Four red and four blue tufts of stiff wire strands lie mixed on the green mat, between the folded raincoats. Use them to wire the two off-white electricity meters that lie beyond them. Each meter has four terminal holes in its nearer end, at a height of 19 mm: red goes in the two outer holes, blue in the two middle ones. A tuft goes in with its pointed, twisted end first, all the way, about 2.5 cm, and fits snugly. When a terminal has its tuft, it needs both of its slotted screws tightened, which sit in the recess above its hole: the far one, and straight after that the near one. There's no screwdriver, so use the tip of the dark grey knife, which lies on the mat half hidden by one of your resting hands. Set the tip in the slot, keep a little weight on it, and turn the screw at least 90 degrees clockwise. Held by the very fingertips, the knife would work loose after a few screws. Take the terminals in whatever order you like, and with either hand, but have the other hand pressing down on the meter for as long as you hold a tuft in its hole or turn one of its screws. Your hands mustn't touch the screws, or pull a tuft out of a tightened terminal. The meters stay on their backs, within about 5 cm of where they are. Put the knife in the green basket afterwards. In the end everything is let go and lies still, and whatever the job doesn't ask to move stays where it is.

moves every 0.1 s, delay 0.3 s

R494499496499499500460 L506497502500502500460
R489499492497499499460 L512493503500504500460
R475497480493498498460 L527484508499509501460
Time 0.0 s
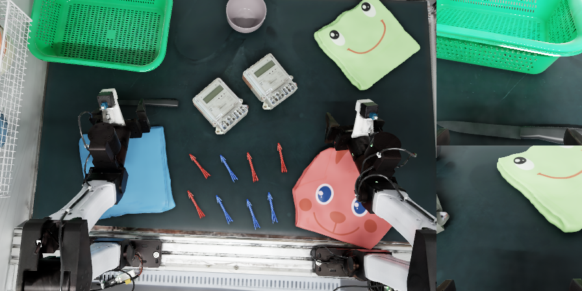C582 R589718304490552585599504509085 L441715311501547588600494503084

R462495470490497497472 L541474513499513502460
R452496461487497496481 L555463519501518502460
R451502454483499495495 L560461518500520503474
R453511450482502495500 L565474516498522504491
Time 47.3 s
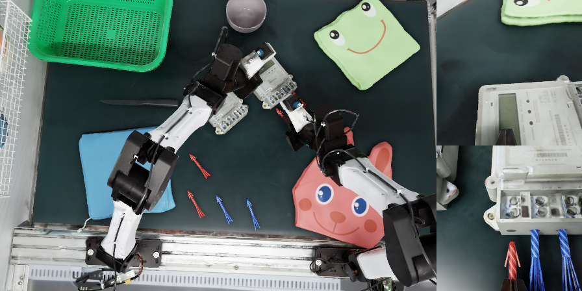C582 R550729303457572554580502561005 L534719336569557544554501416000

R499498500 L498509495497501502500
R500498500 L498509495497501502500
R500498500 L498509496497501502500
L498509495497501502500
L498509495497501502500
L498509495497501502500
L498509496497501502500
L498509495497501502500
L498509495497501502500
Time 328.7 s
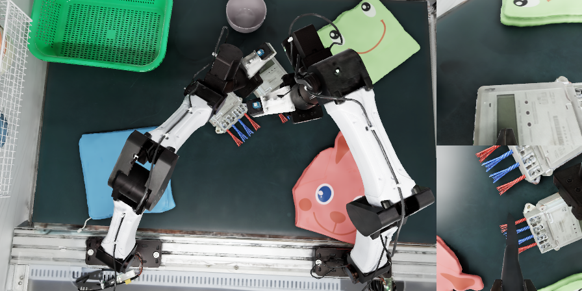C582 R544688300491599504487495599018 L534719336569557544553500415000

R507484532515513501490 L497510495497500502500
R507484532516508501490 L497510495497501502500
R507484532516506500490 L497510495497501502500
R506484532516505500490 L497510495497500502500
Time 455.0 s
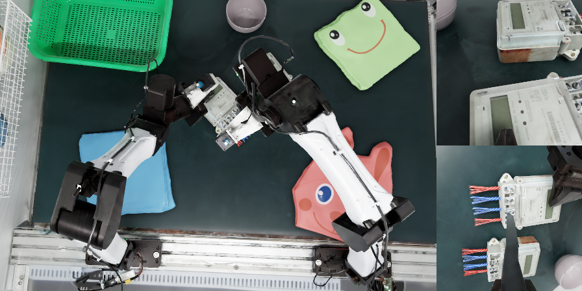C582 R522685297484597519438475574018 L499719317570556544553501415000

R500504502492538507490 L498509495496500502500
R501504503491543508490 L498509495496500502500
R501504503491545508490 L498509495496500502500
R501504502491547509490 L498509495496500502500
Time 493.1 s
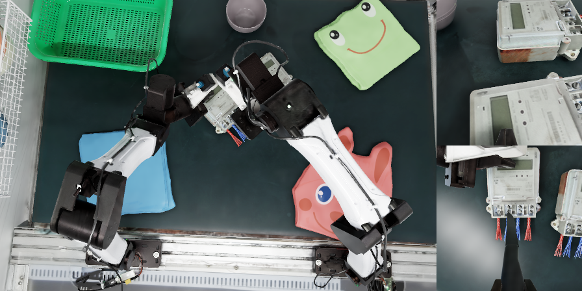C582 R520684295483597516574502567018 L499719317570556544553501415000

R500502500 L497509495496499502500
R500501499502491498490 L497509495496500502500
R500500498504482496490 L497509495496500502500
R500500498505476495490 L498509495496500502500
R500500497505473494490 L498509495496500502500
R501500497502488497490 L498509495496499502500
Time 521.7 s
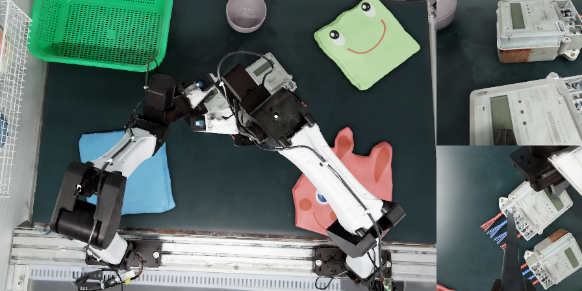C582 R515685291484597516516486598018 L499719317570556544553501415000

R505505501484578514490 L497509495496499502500
R505506501483579514490 L497509495496499502500
R505506500483579514490 L497509495496499502500
R505506499483579513490 L497509495496499502500
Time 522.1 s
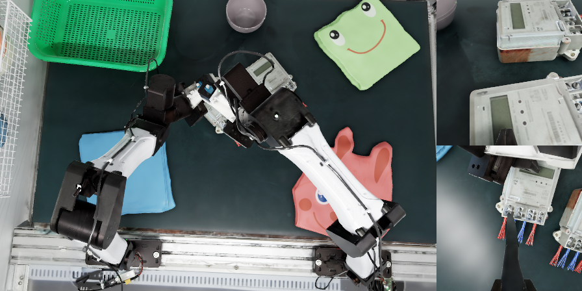C582 R516685292484597516577502564018 L499719317570556544553501415000

R504506498484579513490 L497509495496499502500
R504506498484578513490 L497509495496499502500
R504506497484578513490 L497509495496500502500
R503506497484578513490 L497509495496499502500
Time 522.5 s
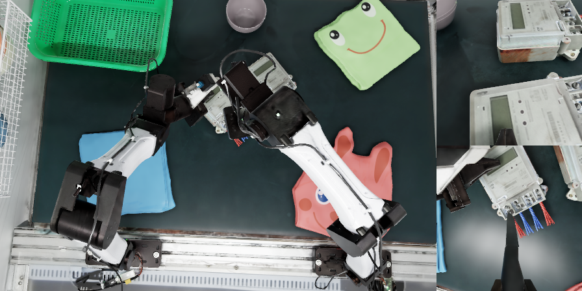C582 R516685291483598515598517495018 L499719317570556544553501415000

R502506496484576512490 L498509495496500502500
R502506496485574512490 L498509495496500502500
R502506497487560509490 L498509495496500502500
R503506498490547507490 L498509495496499502500
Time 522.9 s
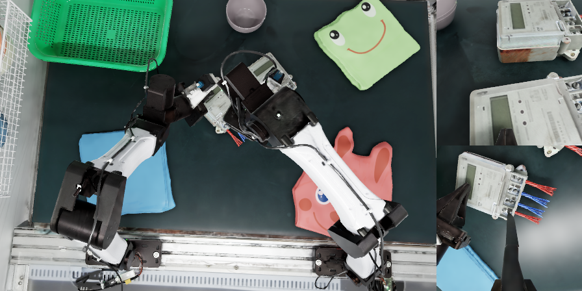C582 R517685291483597515574522436018 L499719317570556544553501415000

R503505498493531504490 L498509495496499502500
R503505499495519502490 L497509495496499502500
R503505499497511501490 L497509495496499502500
R503505499498506500490 L497509495496499502500
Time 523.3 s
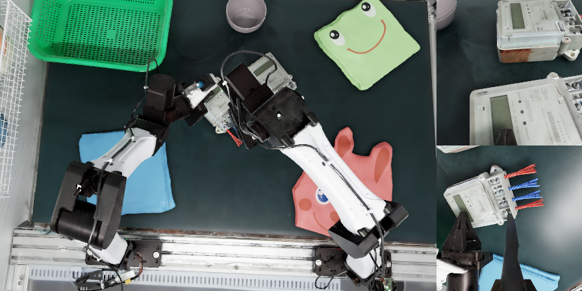C582 R517685290482597515531519407018 L499719317570556544553501415000

R503505499498504500490 L497509495496500502500
R503505499498503500490 L497509495496499502500
R503505499 L498509495496500502500
R502505498 L498509495496500502500
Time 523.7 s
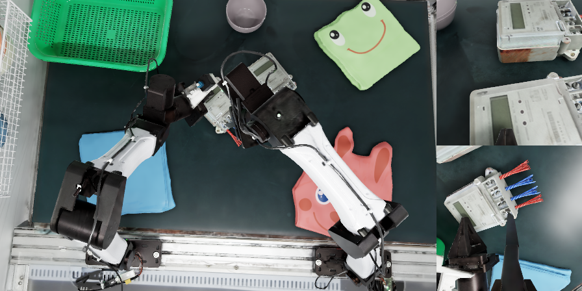C582 R517685290482597515525519405018 L499719317570556544553501415000

R501505498 L497509495496499502500
R501505498 L498509495496500502500
R501505498 L498509495496500502500
R501505498 L498509495496500502500
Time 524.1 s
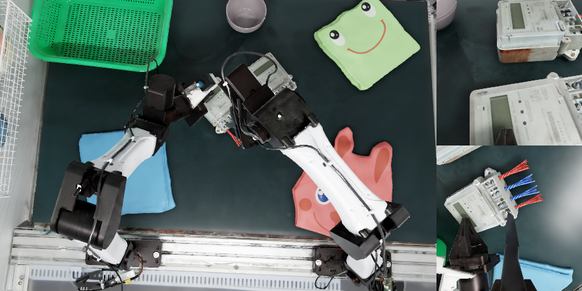C582 R517685290482597515524519405018 L499719317570556544553501415000

R501505498 L498509495496500502500
R505487494502500501490 L498509495496499502500
R508470490505500504490 L498509495496499502500
R508471491505500504490 L498509495496499502500
R507471493505500504490 L497509495496499502500
R506474495504500504490 L497509495496499502500
R505478496504500503490 L497509495496499502500
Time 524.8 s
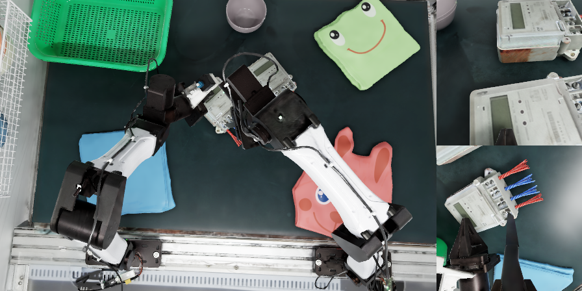C582 R517684289480597516524520405018 L499719317570556544553501415000

R506480497505493501490 L497509495496499502500
R506480497507486499490 L497509495496499502500
R506480497511468495490 L497509495496499502500
R505483497514451491490 L497509495496499502500
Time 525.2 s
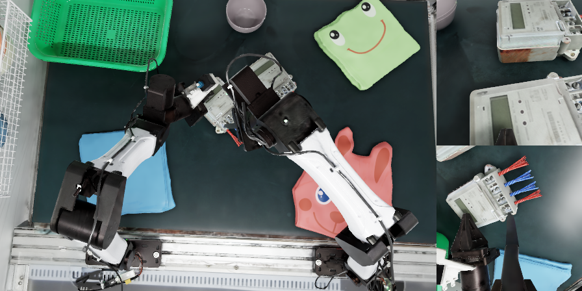C582 R517683289479596516525521406018 L499719317570556544553501415000

R505485498517435487490 L497509495496499502500
R505484499520425486490 L497509495496499502500
R505484499522418485490 L497509495496499502500
R504483499523415485490 L497509495496499502500
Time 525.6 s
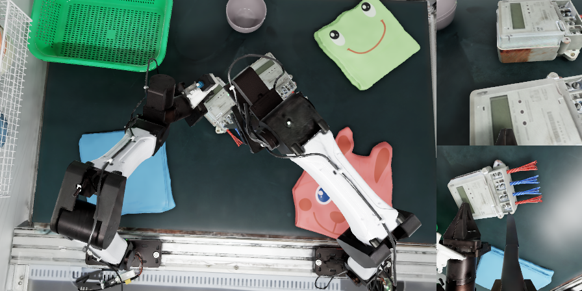C582 R518682288479597515564525428018 L499719317570556544553501415000

R503483498523413484490 L497509495496499502500
R502483498523412484490 L497509495496499502500
R501483498523411484490 L497509495496500502500
R501483497524411484490 L497509495496500502500
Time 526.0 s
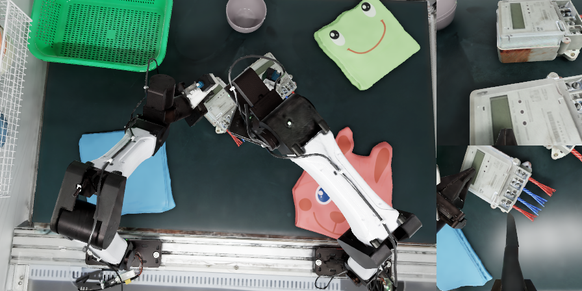C582 R518682288481597515598520500018 L499719317570556544553501415000

R499483497524410485490 L498509495496500502500
R498482496524410485490 L498509495496500502500
R498483495523414486490 L498509495496499502500
R498483493522418486490 L498509495496499502500
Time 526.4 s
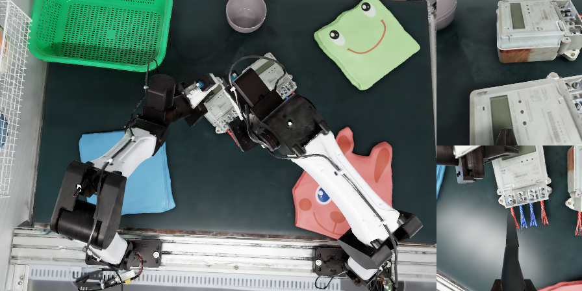C582 R518682287482597515566501575018 L499719317570556544553501415000

R499483494518435490490 L498509495496499502500
R499483495515451493490 L497509495496499502500
R500485497511469496490 L497509495496499502500
R500485497508481498490 L497509495496499502500
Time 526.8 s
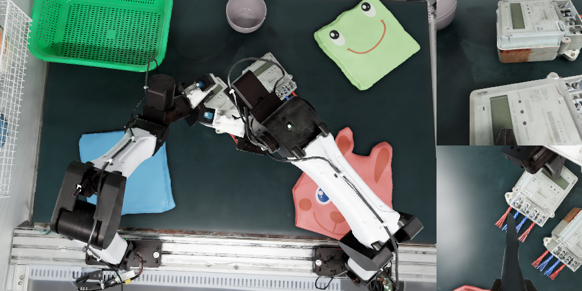C582 R518681286482597516500484599018 L499719317570556544553501415000

R499485498506489500490 L497509495496499502500
R499485498505493501490 L497509495496499502500
R499485498504495502490 L497509495496499502500
R499485498504496502490 L497509495496499502500
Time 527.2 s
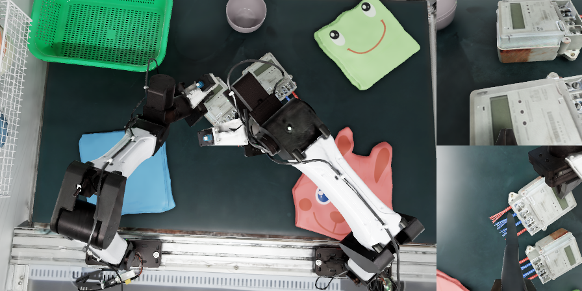C582 R518681286483597516481481596018 L499719317570556544553501415000

R500485498504498502490 L497509495496499502500
R500487499503499502490 L497509495496499502500
R500491500 L497509495496499502500
R500497501 L497509495496499502500
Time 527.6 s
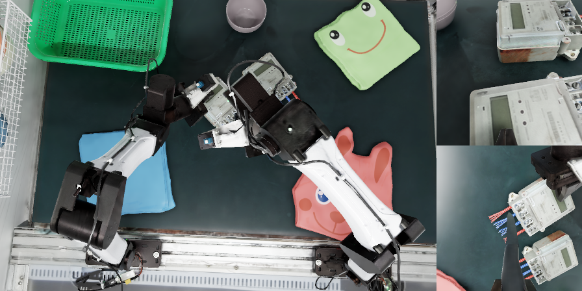C582 R518679285481597518478478595018 L499719317570556544553501415000

R500502500 L497509495496500502500
R501504500 L497509495496500502500
R500504500 L498509495496500502500
R500503500 L498509495496500502500
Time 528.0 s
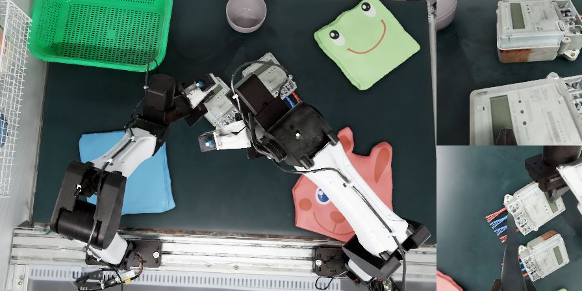C582 R518676285480596520478476595018 L499719317570556544553501415000

R500503500 L498509495496500502500
R500503500 L498509495496499502500
R500503500 L498509495496500502500
R500503500 L498509495496500502500
R500503500 L497509495496499502500
R500503500498504501490 L498503495496499502500
R501503500496508502490 L498497495496499502500
R501504499491518506490 L498484495496500502500
R502504499487527509490 L497471495496499502500
R502505497482535512490 L498465497
R504505498479542514490 L500460502
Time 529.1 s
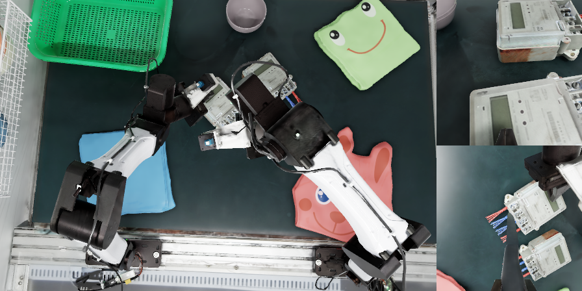C582 R518676285479596519487479597018 L498719316569559542553499415000

R504506496476545514490 L503460509507500498500
R503505495475547515490 L505460513510500496500
R501502494475548515490 L506460516512500495500
R501501494475548515490 L507460517513500495500
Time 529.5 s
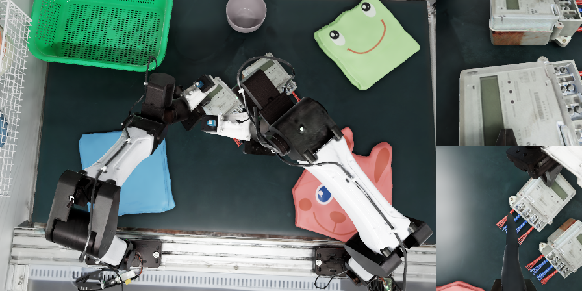C582 R519679285475596510526496597018 L496719312565567536554492416000

R500497494475548515490 L507460518514501495500
R500495494475548515490 L507460518514501495500
R500495494475548514490 L507461519514500495500
R499496494474548513490 L508462520514501494500
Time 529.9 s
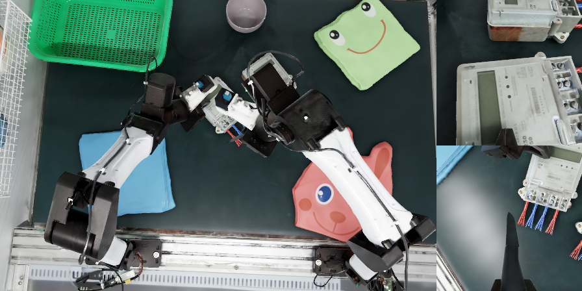C582 R521682283470596500561519577018 L496719311565568535555491417000

R499497494473547512490 L508465519514501495500
R498498495472546512490 L507474516511501495500
R499498494471546511490 L506485510508501496500
R499498494471546510490 L503493506505501498500
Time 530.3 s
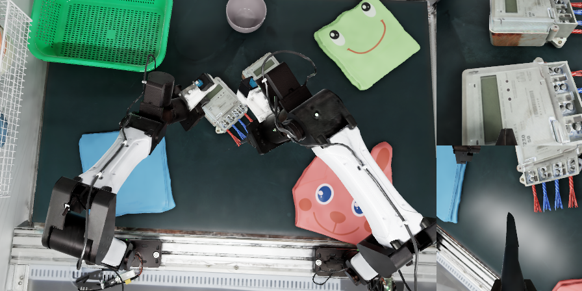C582 R523684280462592493586539534018 L496714313565565538555494416000

R498498493470545510490 L503497503502501498500
R498498493470544509490
R498498493468543508490
R497499493467543508490 L500502499
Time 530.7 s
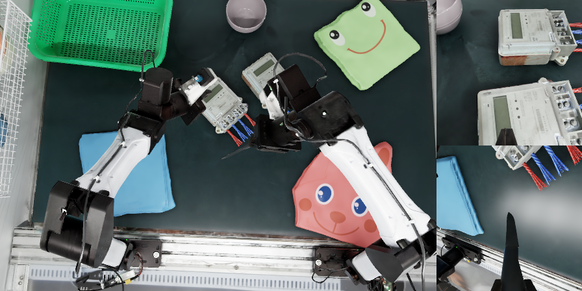C582 R524687277453587486587545481018 L497710316567561543554499416000

R497500492466542507490 L500503499
R497500491465541507490 L500503499
R497498493467538506490 L500503499
R497497494469536506490 L499503499
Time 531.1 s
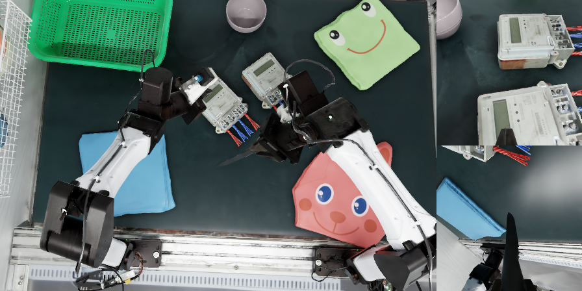C582 R525691273442579481565531431018 L498709316568560542554499416000

R497495496475528506490 L499503499
R497494497481522505490 L500503499
R497492500488514505490 L500503499
R497492501493508504490 L499503499
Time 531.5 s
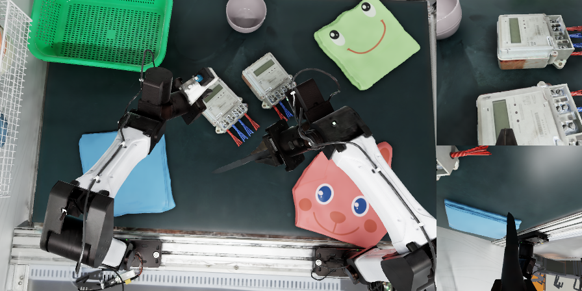C582 R525693270435574480540510409018 L498709316568560542554499416000

R498493501496504504490 L499502499
R499493501498503504490 L500502499
R500494501499502503490 L500503499
R500494501499502503490 L499502499
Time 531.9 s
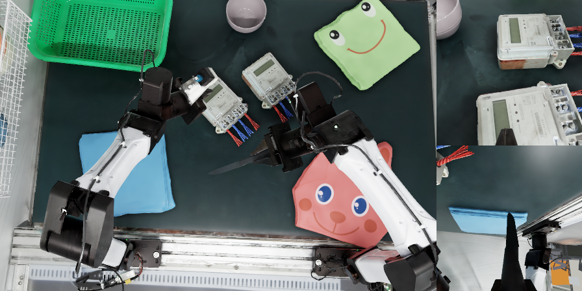C582 R524692270432571480530502405018 L498709316568560542554499416000

R501495500 L499502500
R500496499 L500502499
R500498499 L500502499
hold
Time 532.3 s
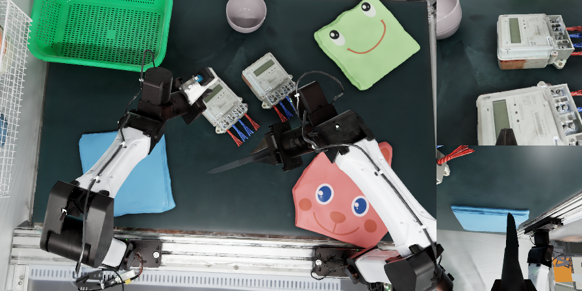C582 R524691271430569481528502404018 L498709316568560542554499416000

hold
hold
L500498494501501499535
L500494489502503497535
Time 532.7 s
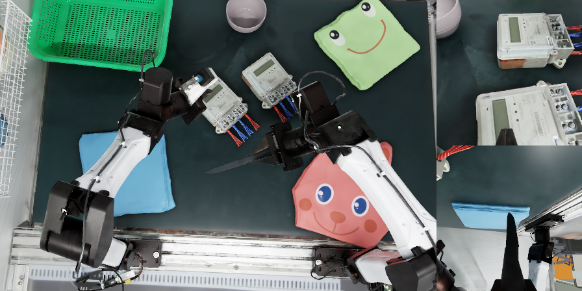C582 R524690271430569481528502404018 L498709315568560542554498416006

L499484474504507492523
L499472461507510487500
L500455451512514482500
L502444448516516479500
L507449442515515480500
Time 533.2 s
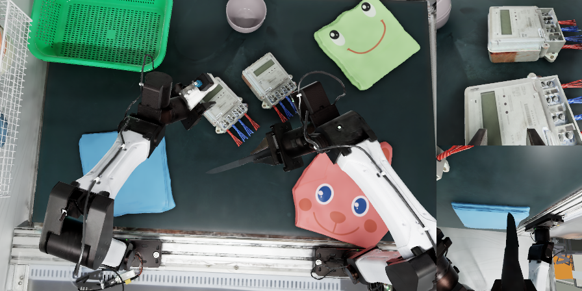C582 R524690271430569481528502404018 L497711308572559537550493414034

L509457438513514483500
L514469435510510488500
L518477433507507491500
L521486441505504494500
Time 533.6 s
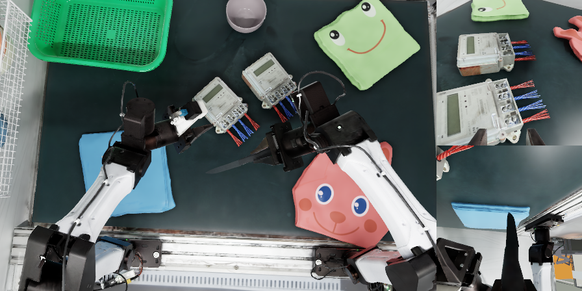C582 R524690271430569481528502404018 L497699290585541533538495408034

L520493454504500497500
L520499478503496498500
L521504493502495499500
L521505508503493499500
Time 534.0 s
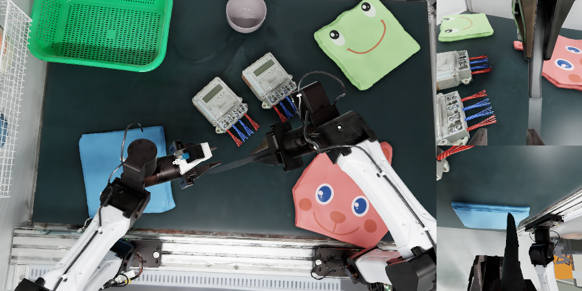C582 R524690271430569481528502404018 L504694269591533525528497404034

L521505513503494499500
L519501515504494498500
L518494516506495497500
L516487515507496496500
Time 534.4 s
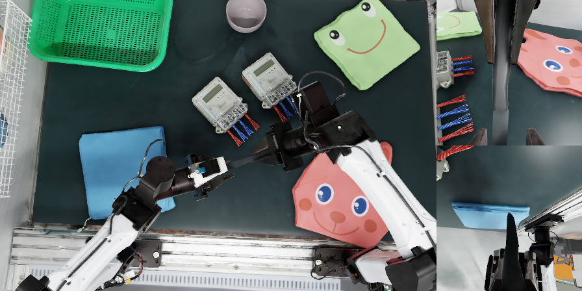C582 R524690271430569481528502404018 L512700265590537525529494404034

L512485513507497495500
L508486510507497496500
L505487507506498496500
L504487506505498497500
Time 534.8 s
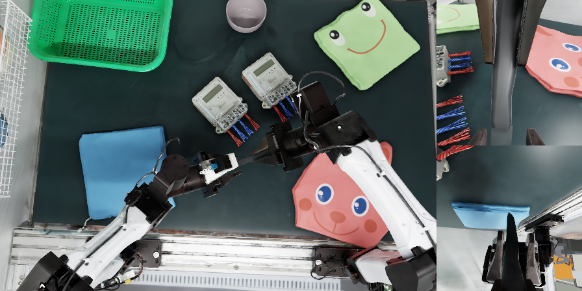C582 R524690271430569481528502404018 L516701268589537526530495405034

L503488505505498497500
L503489505505498497466
L503489504505498497466
L502490504504499498485
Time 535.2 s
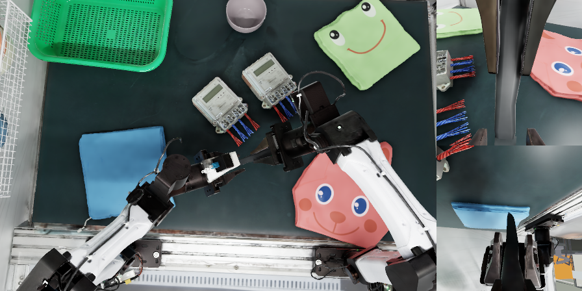C582 R524690270430569481528502404018 L516700268589536528531496405025

L501490504503499497485
L501491504503499497485
L501491504503499497490
L501491504503499497490
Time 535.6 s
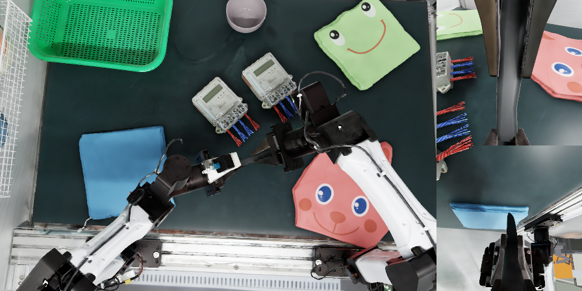C582 R524690270430569481528502404018 L517700268589535528531498405015

L501491504503499497490
L501491504503499498490
L501492504503499498490
L501492504502499498490
L501492503502499498490
L501492503502499498490
L501492503502499498490
L501493503502499498490
L501493502
L501493502
L501493502
L501494502
L501494502
L501494502
L501494502
L501494502
L501494502
L501495501
L501495501
L501495501
L501495501
L501495501
L501495501
L501496501
R500502499 L502496500
R500502499 L502496500
R500502499 L501496500
R500502499 L501496501
R500502499 L501497501
R500503499 L501497500
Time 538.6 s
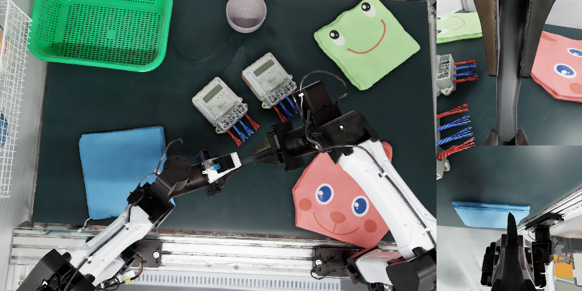C582 R524690271429568481527502404020 L517699269589534529532498405015

R500503499 L501497500
R500503499 L501497500
R500503499 L501497500
R500503499 L501497500
R500503499 L501497500
R500503499500499499523 L501497500
R500503499500499499523 L501497500
R500503499500499499519
R499502494497499500500 L498513497500502505490
R500503492496499499500 L498515496500502505490
R500503492496499499500 L498514496500502505490
R504500494496499499500 L498514497500502505490
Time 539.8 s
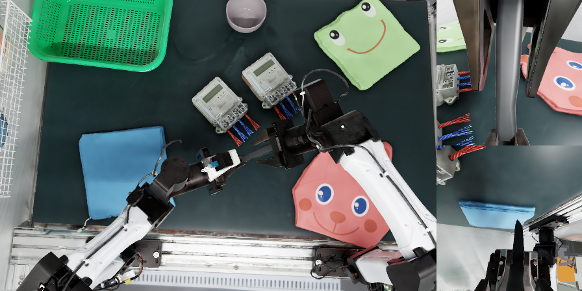C582 R524690273429569484527506404040 L518695270590529531533497406015

R507496495497499499500 L498514497500502505490
R517485499 L498514497499501504490
R526475504 L498513497497501504490
R532467509 L493513503495495503490
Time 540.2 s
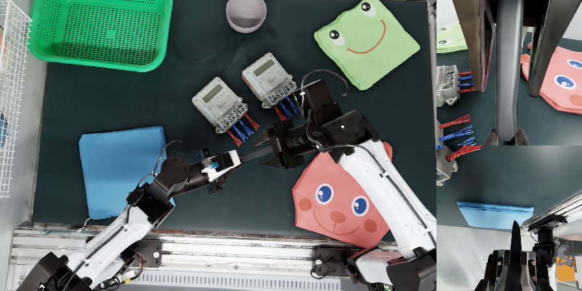C582 R525690272430569482527503404040 L518695270591530531532499405015

R535463511 L487517506491490505490
R527468507501498502500 L474522517485479506490
R519474503501498503500 L462521527480468505490
R511483499500498503500 L449522539475457505490
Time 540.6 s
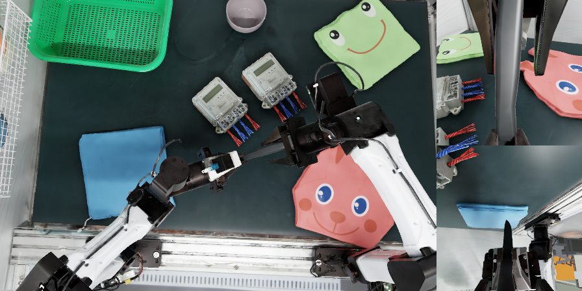C582 R533683274431570482526501404040 L518692271591526533534503406015

R506488499501498503500 L440527546471449505490
R502489503502499504500 L437529547469446505490
R501489505504500504500 L435530547468444505490
R500489507504500504500 L432532545468443505490
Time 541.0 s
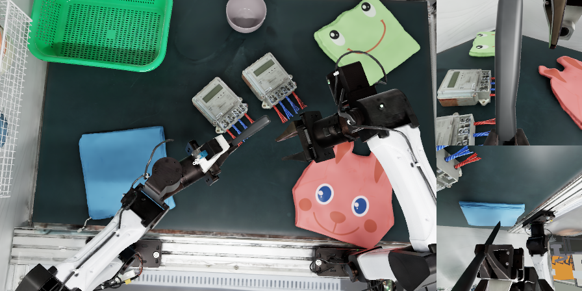C582 R538679273432570478528498404040 L507688285573528562567491426015

R500489507504501504500 L429535543467443505490
R499489507504501504500 L427543539465443506490
R499493504502500503500 L425545534465443507490
R499495502502500503500 L425544529465443506490
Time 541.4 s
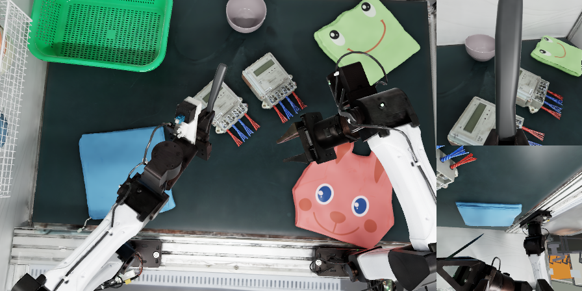C582 R538678273432570479529499404040 L495683301541537583591477465015

R499497501 L424542525466444506490
L423543521467450505490
L423544516469456504490
L424547513472467503490
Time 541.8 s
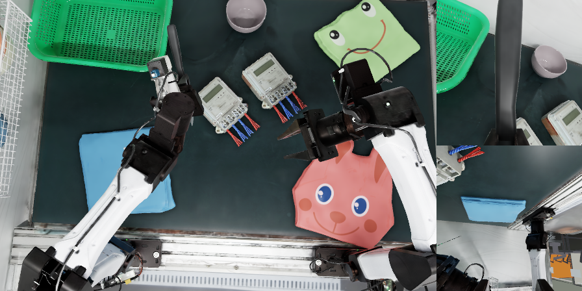C582 R538677274430569480528502404040 L479683321499555583593469521015

L428548513475477501490
L432547515478484498490
L439546519479489495490
L446545522481492493490
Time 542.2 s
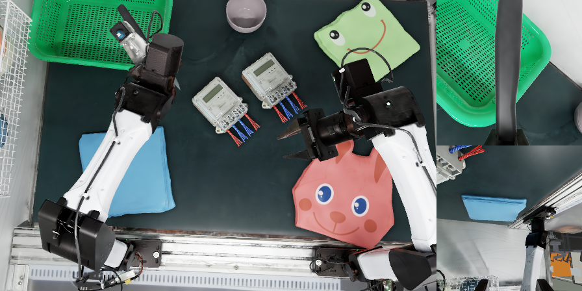C582 R538676275429568481528502404040 L459686338473566570576470557015

L451545523481494492490
L454548522481496491490
L456550521480496491490
L464557513479497492490
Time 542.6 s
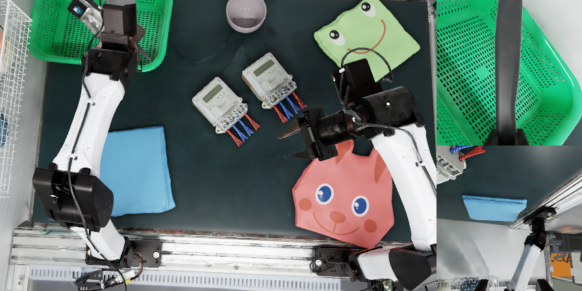C582 R538677275430568481528502404040 L436690356471570565564463568015

L473564506478498493490
L489576493477500494490
L498583487478501496490
L504586482479501497490
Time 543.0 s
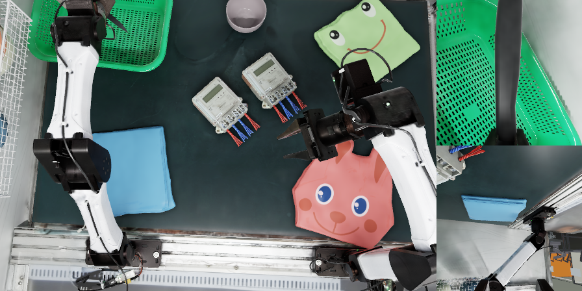C582 R538677274429568481528502404040 L422695371473572564557458571015

L505584485481501498490
L504580487483500499490
L504577487484500499490
L504568485485500500490
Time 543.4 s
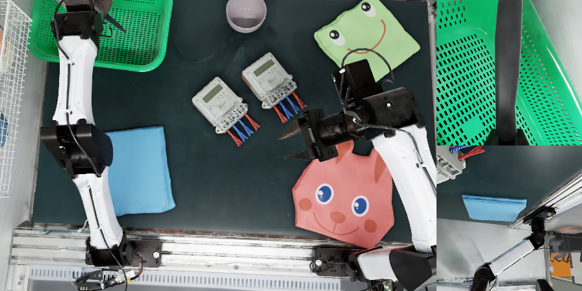C582 R538676274429568481528503404040 L421707373475576561556460572015

L504559484486500500490
L504552482486500500490
L504550480485500500490
L504548477484500500490
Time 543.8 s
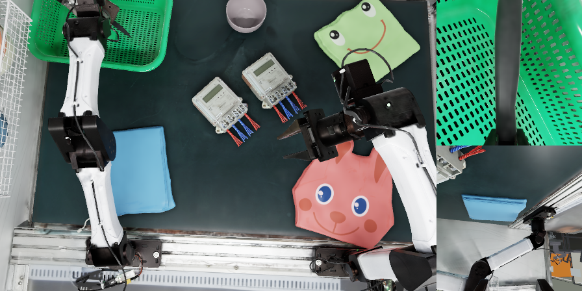C582 R538676274429568481528503404040 L421718376476576560556461572015

L504545476484500500490
L504541476485500500490
L504539476485500500490
L504540475484500500514
